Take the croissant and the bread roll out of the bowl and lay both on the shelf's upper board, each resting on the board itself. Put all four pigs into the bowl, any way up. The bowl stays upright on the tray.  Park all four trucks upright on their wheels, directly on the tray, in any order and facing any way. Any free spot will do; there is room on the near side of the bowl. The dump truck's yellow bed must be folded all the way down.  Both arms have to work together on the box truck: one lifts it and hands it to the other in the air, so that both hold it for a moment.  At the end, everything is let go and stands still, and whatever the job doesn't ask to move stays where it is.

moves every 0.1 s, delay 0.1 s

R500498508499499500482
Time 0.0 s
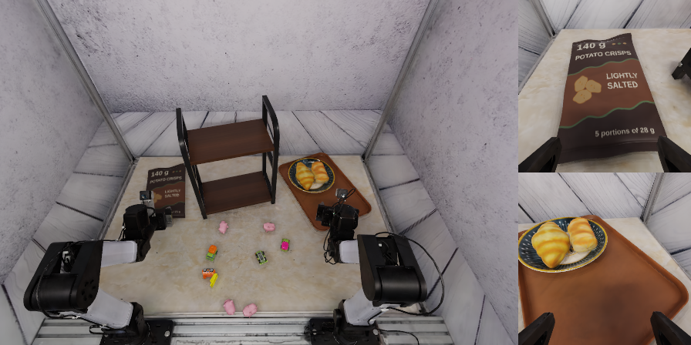C549 R573700379520539590598498480088 L403705379488548587599504511087

R499497516497497500482
R499494526495495501490
R498491534495494501500
R499493538492492501500
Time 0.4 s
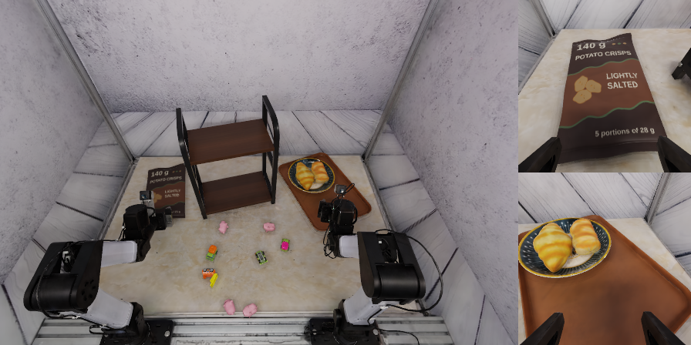C549 R572697386516541590599499483071 L403705379488548587599504511087

R500497540489491500500
R500502527490492500500
R499504527489491500500
R498507529487490501500
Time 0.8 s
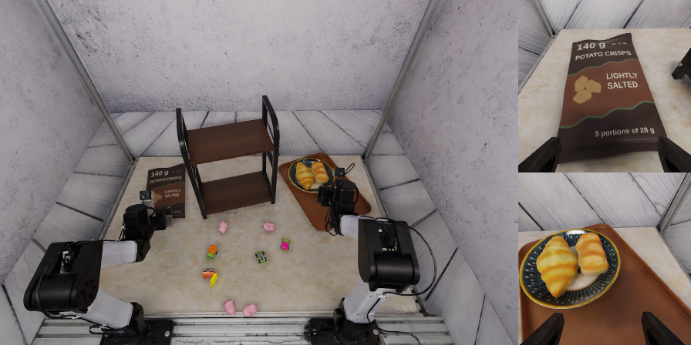C549 R572695397509547588600499490071 L403705379488548587599504511087

R499505534487490501500
R499504536488490501500
R499508530488490501500
R498511527489491501500
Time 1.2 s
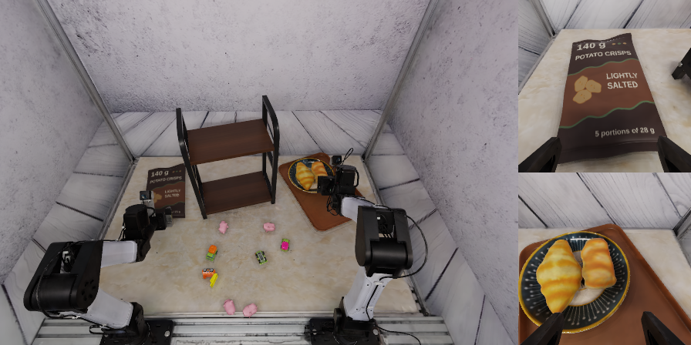C549 R571694409502554584600499498071 L403705379488548587599504511087

R499512518490493500500
R499512513492494500500
R500511511494495500500
R501509512496496500500
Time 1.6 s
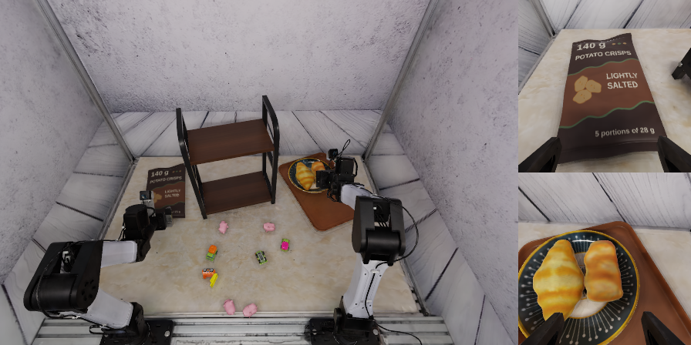C549 R570697415496561579600500505071 L403705379488548587599504511087

R502508511497497500500
R503505511497497500500
R503503511498498500500
R503503511498498500500
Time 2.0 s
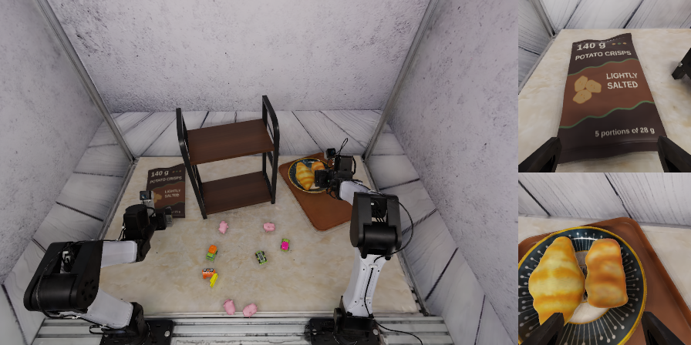C549 R570700418494564577600500507071 L403705379488548587599504511087

R503504510
R503504508
R503503506
R503501505
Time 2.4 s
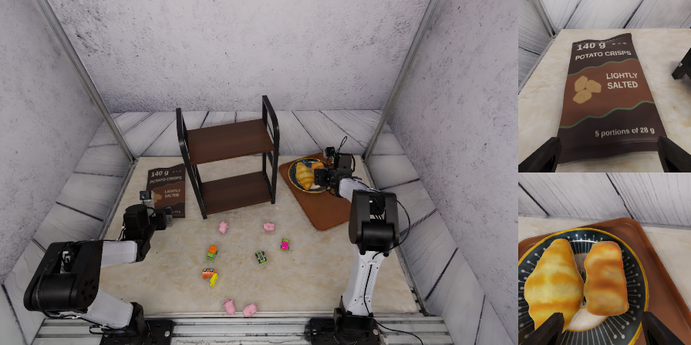C549 R570701420493565576600500508071 L403705379488548587599504511087

R503499504
R503498505
R503499504
R503498504
R503499503
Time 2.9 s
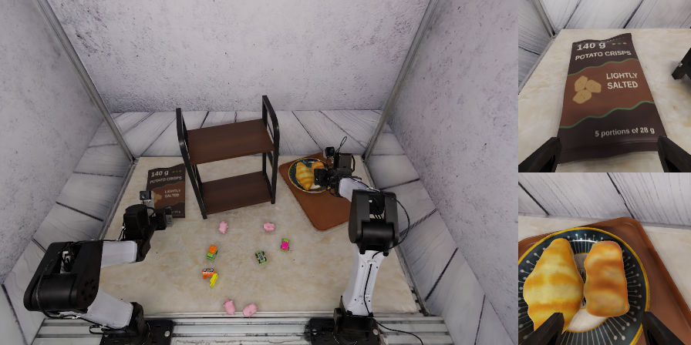C549 R570701421493565576600501509071 L403705379488548587599504511087

R503500502
hold
hold
hold
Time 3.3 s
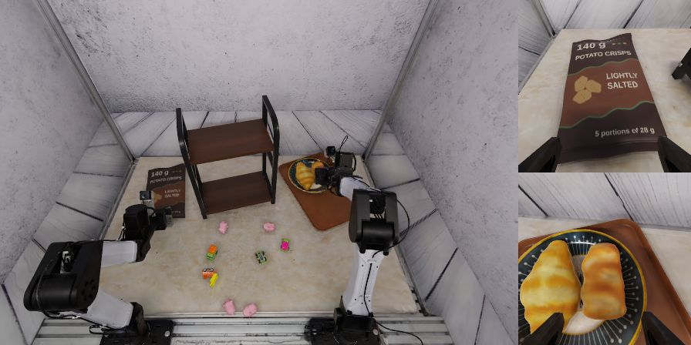C549 R571701422493565576600500509071 L403705379488548587599504511087

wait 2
R499506512
R498513524500499500500
R498519530
R496523525
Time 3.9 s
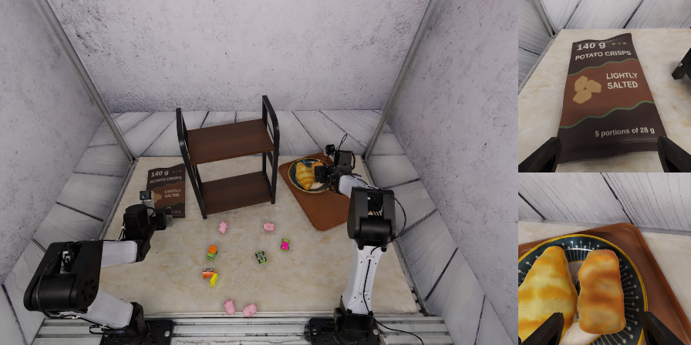C549 R571703427493564576600500509071 L403705379488548587599504511087

R495519519
R494513515
R494509512
R495509509
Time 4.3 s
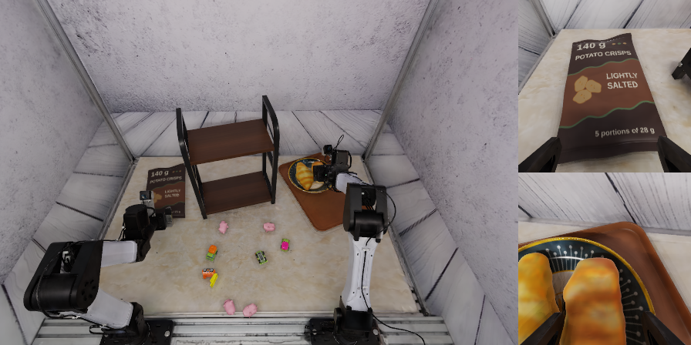C549 R572710433493565575600501509071 L403705379488548587599504511087

R495510507
R495510506
R495510506
R495509506
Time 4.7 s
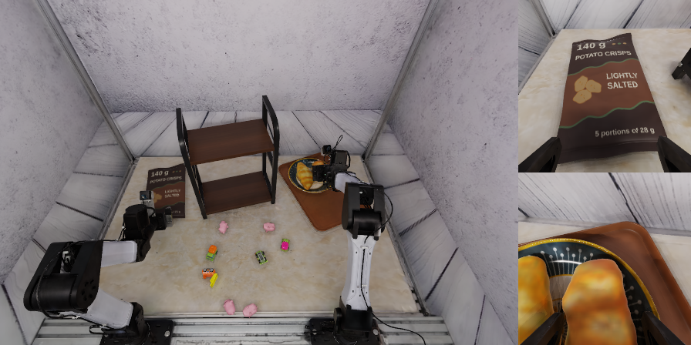C549 R572712435492565575600501510071 L403705379488548587599504511087

R495509507
R495507505
R495505504
R496504502
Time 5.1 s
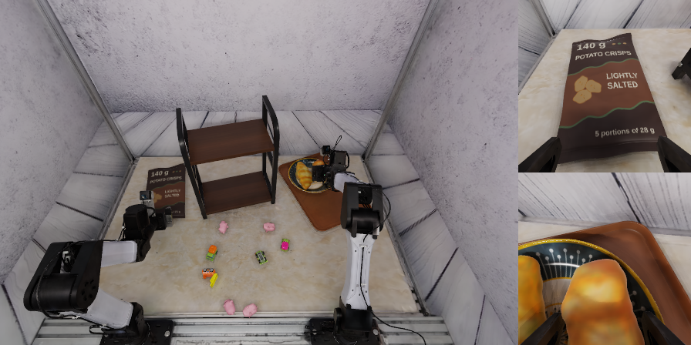C549 R571714437492565575600501510071 L403705379488548587599504511087

R496504502
R496504502
R496504501
R496504501
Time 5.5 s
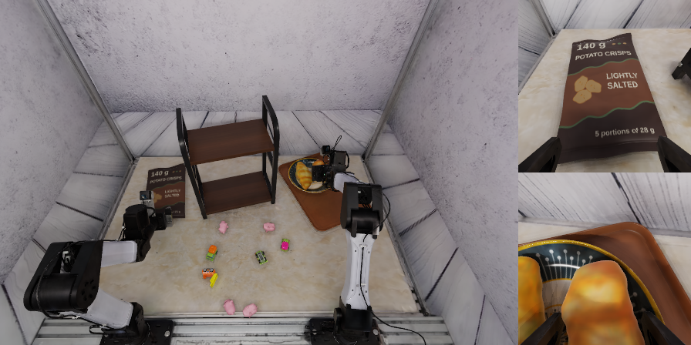C549 R571714437492565576600501510071 L403705379488548587599504511087

R497503500
R497503499
R498502499
hold
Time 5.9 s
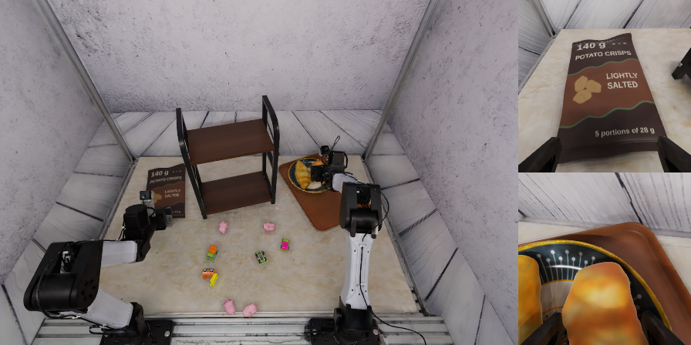C549 R570714437493565576600500510071 L403705379488548587599504511087

hold
hold
R500501499499500501480
R500502499499500501480
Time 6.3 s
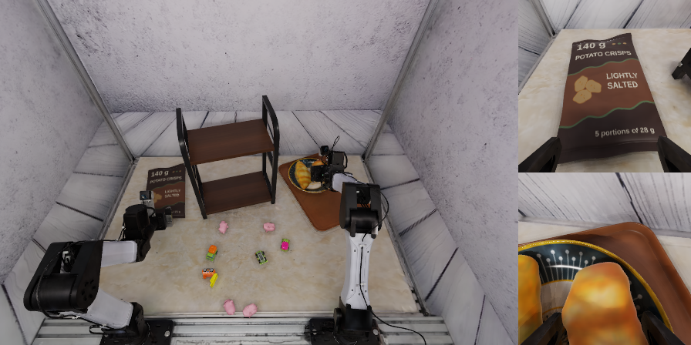C549 R570715437493565576600500510063 L403705379488548587599504511087

R500502499499500501488
R501503500499500501494
R501502500499500501494
R501502500500500500494
R501501500500500500504
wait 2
R501485500500500500506
R500470499
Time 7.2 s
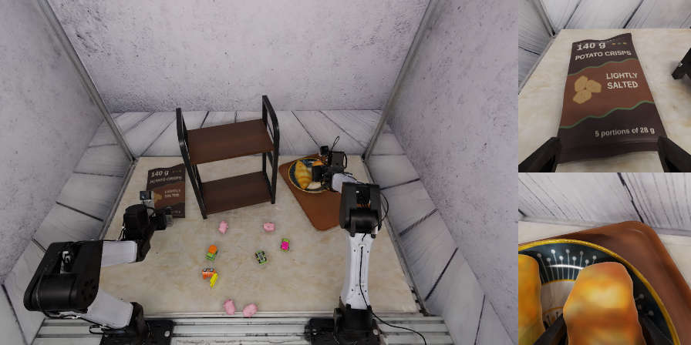C549 R570715437492565576600501510057 L403705379488548587599504511087

R497450491501498500500
R494431483503496499500
R489415471506494498500
R490426476508494498500
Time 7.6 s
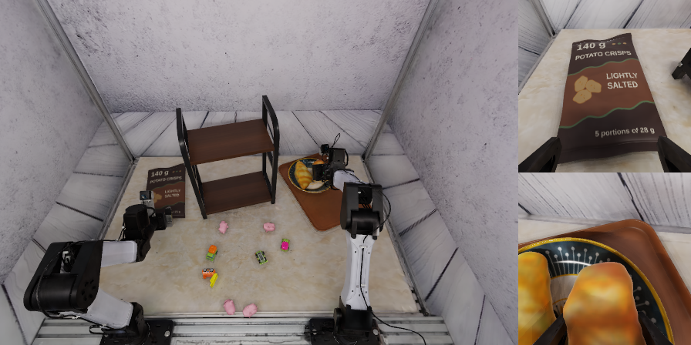C549 R569706433491567574599501510057 L403705379488548587599504511087

R486432470508493498500
R480444462506491498500
R474447450505490498500
R469439445507489498500
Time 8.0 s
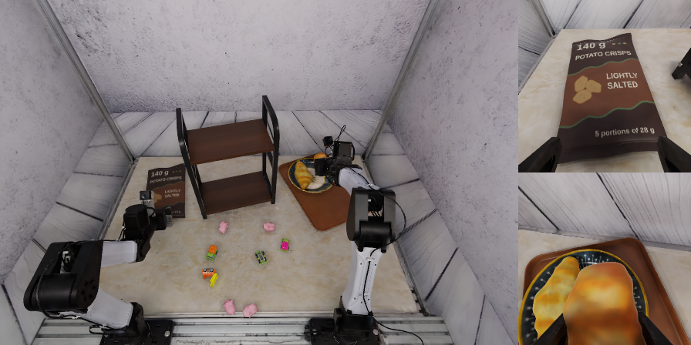C549 R566692425489564576599500514057 L403705379488548587599504511087

R467433446510490498500
R469441452510491498500
R472454457508492499500
R475465461506493499500
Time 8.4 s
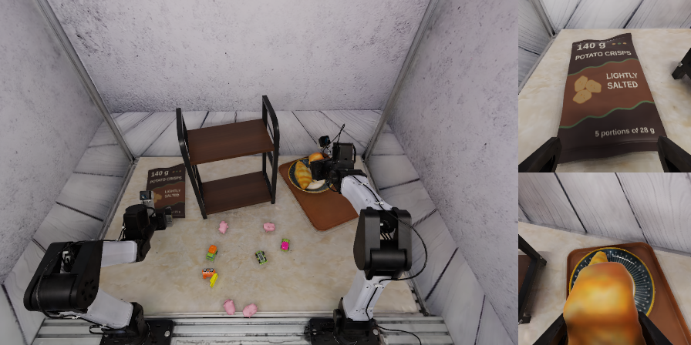C549 R557675409482559579597499523056 L403705379488548587599504511087

R483477470503495499500
R482476469504495499500
R480472468505495499500
R477470461505494499500
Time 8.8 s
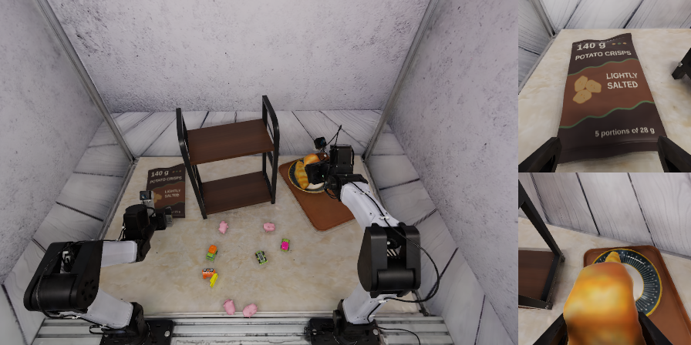C549 R550670401478558579596498528056 L403705379488548587599504511087

R482470469506496499500
R483470471506497500500
R482473470505497500500
R478474466504497500500
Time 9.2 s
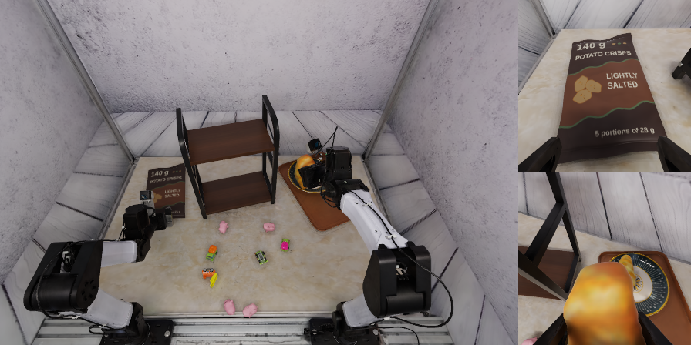C549 R543663392473554580594497533056 L403705379488548587599504511087

R484476471504498500500
R478468469505498501500
R471463466505498502500
R461453465506497502500
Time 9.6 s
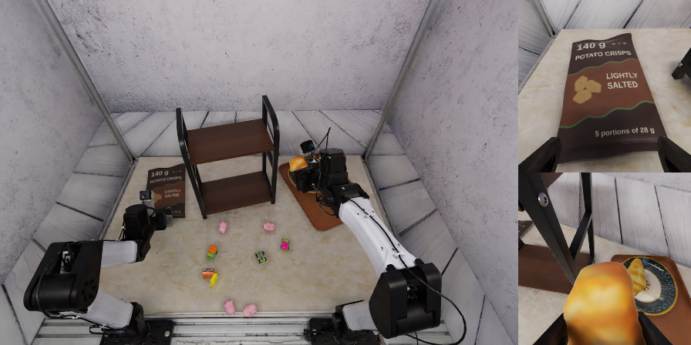C549 R534657384469552579592497538056 L403705379488548587599504511087

R456442468508496503500
R457434481509498504500
R458435489509499505500
R463448499507501504500
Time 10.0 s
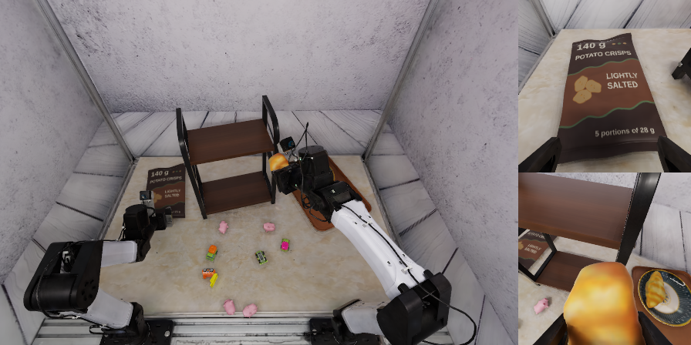C549 R516642376460547579588497547056 L403705379488548587599504511087

R467465505504502503500
R472474508503502502500
R483479505503502502500
R482475506505502503500
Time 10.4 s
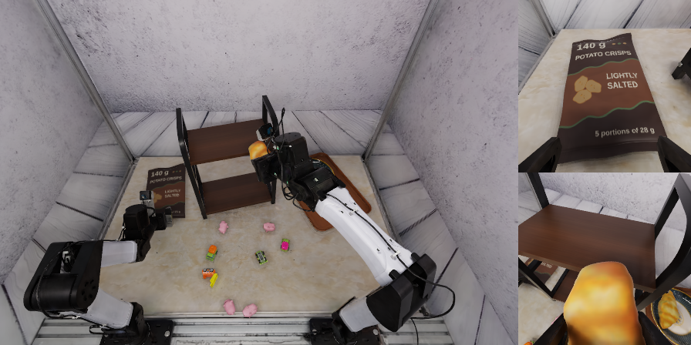C549 R502634378457544579587497549056 L403705379488548587599504511087

R478472508506501504500
R469469512507500505500
R477474509506500504500
R478476510506500504500
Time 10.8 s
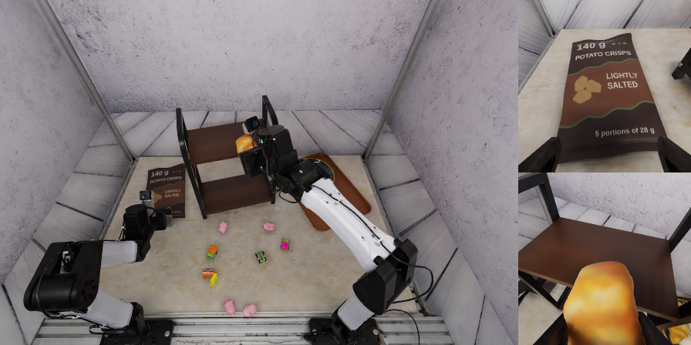C549 R492631382455542578586498551056 L403705379488548587599504511087

R476474512506501505500
R468471516507500506500
R475476511506500505500
R476480511505500504500
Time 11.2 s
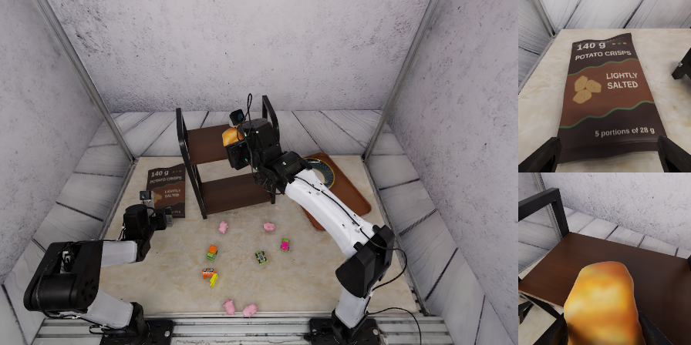C549 R482628387452539578585498553056 L403705379488548587599504511087

R476480513506500505500
R469476517507500506500
R476481511506500505500
R476484512505500505500
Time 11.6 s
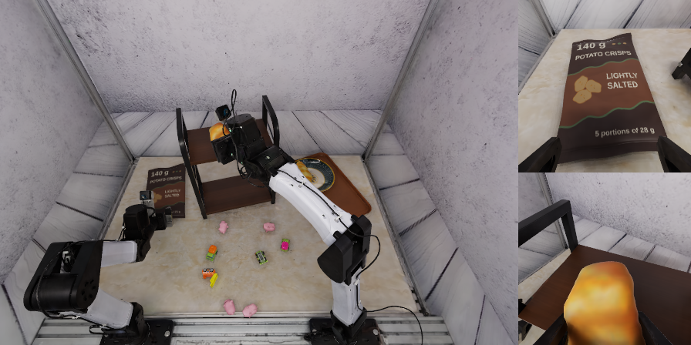C549 R470628393449536578584499555056 L403705379488548587599504511087

R479485512505501505500
R479482513506501505500
R481486510505500504500
R487487506504500503500
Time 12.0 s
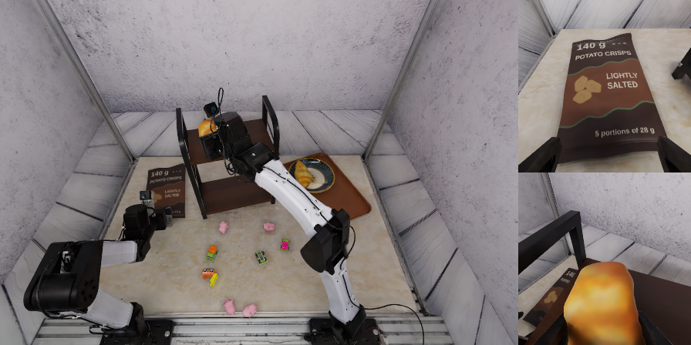C549 R463628397448534578583500555056 L403705379488548587599504511087

R492488504504501503500
R495489502504501503500
R497490501504501503500
R496489502504501504500
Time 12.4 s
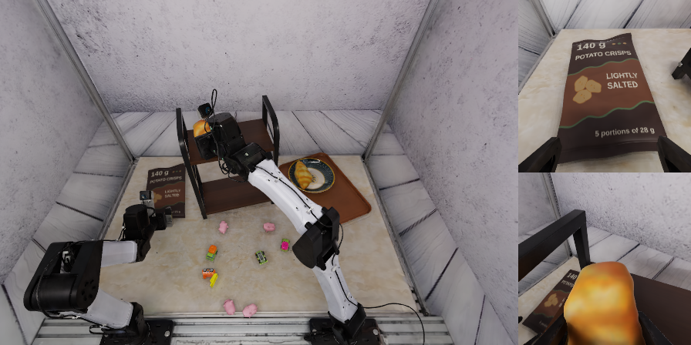C549 R459630399447534578583500556056 L403705379488548587599504511087

R497488502504501504500
R498491501504501504500
R499493500504501503500
R500496500504501503500
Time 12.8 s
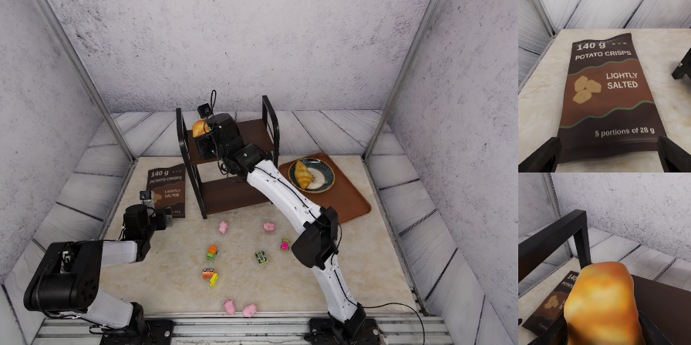C549 R458631400447532578583501556056 L403705379488548587599504511087

R501495498503501502500
R503492496502500502500
R504489493
R504489493
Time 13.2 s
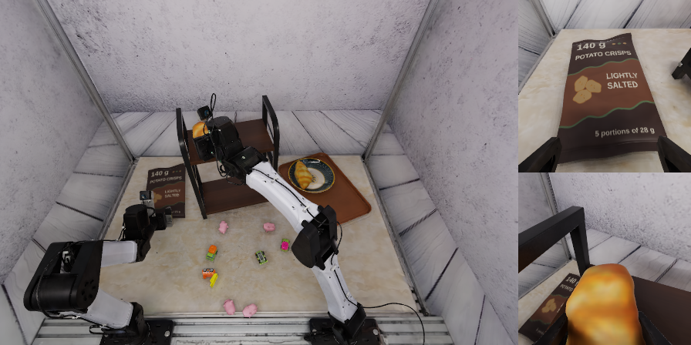C549 R457633401447530579583501555055 L403705379488548587599504511087

R504488493
R505488493
R504488493
R504489494
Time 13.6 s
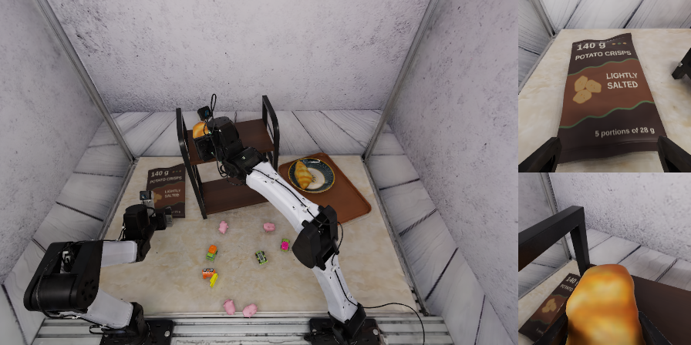C549 R458633401447530579583501555055 L403705379488548587599504511087

R502490496
R501491498
R501492499
R501493500
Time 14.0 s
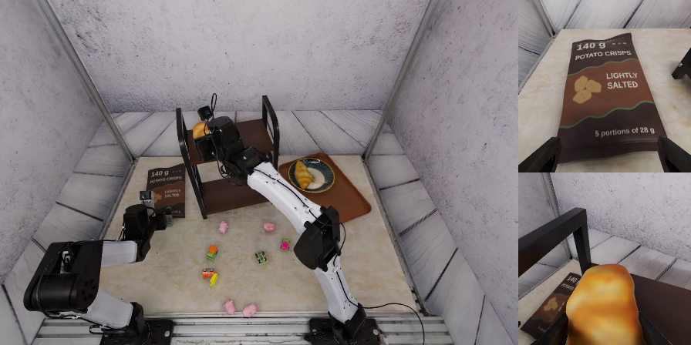C549 R458632400447531579583501556055 L403705379488548587599504511087

R501493500
R501493500
R501494500
R500495500
R500495501
R500496501
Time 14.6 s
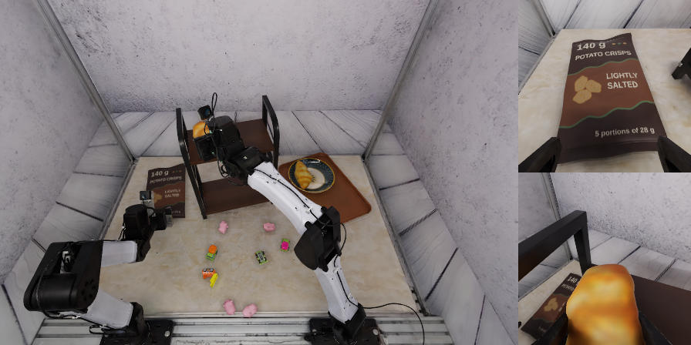C549 R458631400447530579583501556055 L403705379488548587599504511087

R500496501
R500497501
R500498501
hold
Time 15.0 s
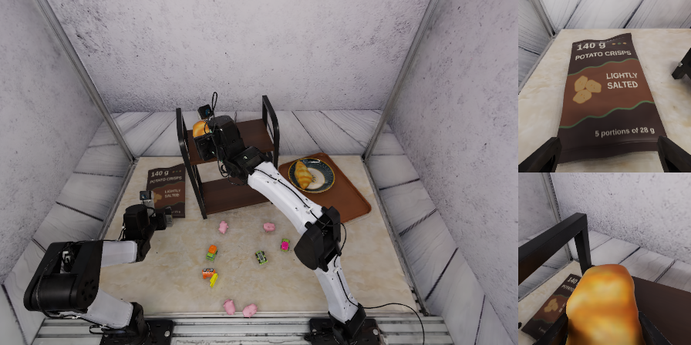C549 R458630400446530579583501556055 L403705379488548587599504511087

hold
hold
R500500500501500500522
R500500499500500500522
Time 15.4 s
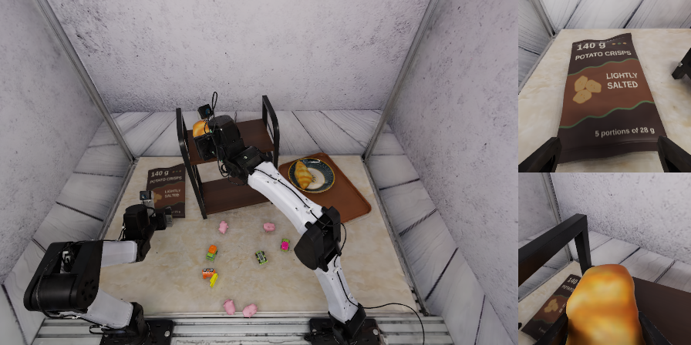C549 R458630400446529579583501556063 L403705379488548587599504511087

R507493488500500500513
R515487477
R515489478
R520490476499501500500
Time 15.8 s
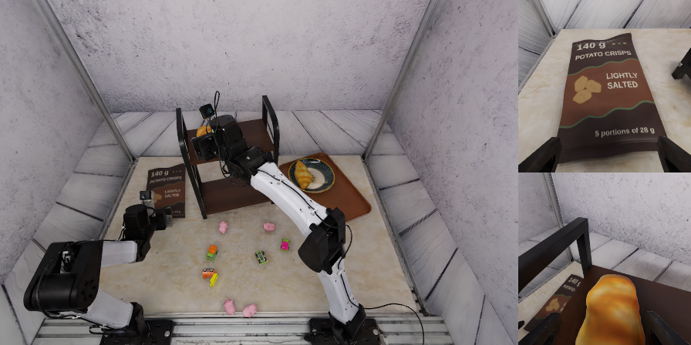C549 R461625395446527579583502556076 L403705379488548587599504511087

R524500477497503499500
R524513479494504497500
R529517481494504498500
R534521483494505498500
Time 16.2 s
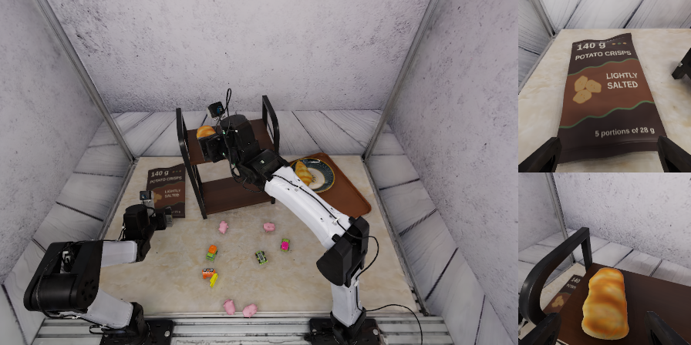C549 R468620388446526580583503555076 L403705379488548587599504511087

R539526484493505498500
R530520491495505499500
R533521497495505499500
R535527499494505499500
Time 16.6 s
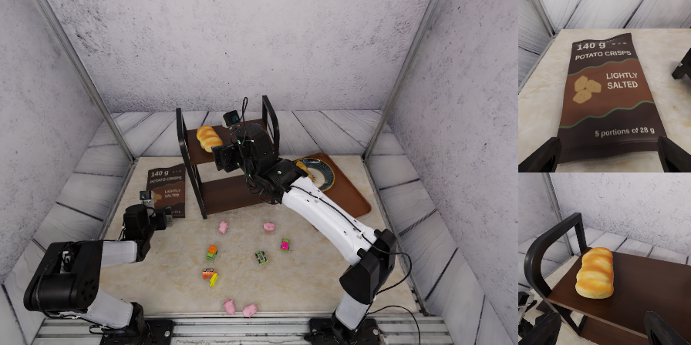C549 R479622381448529581585506552076 L403705379488548587599504511087

R540536497493505498500
R531530498494504498500
R529528499494503498500
R529530501494502499500
